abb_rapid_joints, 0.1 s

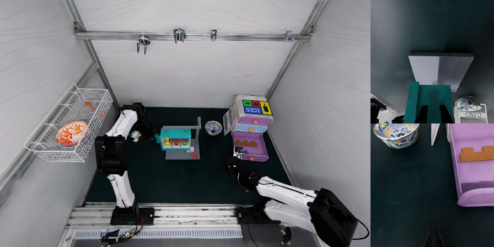R joints 39 62 17 -1 33 34, 263 -211 79, 80 -6 -59, -13 -99 -8, 0. L joints -2 110 97 -76 25 -92, 363 228 145, -2 -42 -91, 100 0 -2, 10. Camera -125 64 865, 64 -2 -76, -1 -100 1
T_ROB_R: MoveAbsJ [39.1,61.5,17.4,-0.7,33.4,34.4], vmax, fine, tool0;
T_ROB_R: g_MoveTo 0.0;
T_ROB_L: MoveAbsJ [-1.9,110.4,96.7,-76.3,24.8,-91.7], vmax, fine, tool0;
T_ROB_L: g_MoveTo 10.1;

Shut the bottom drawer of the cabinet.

T_ROB_R: MoveAbsJ [26.9,57.4,15.6,-4.5,24.1,23.2], vmax, fine, tool0;
T_ROB_L: g_MoveTo 0.0;
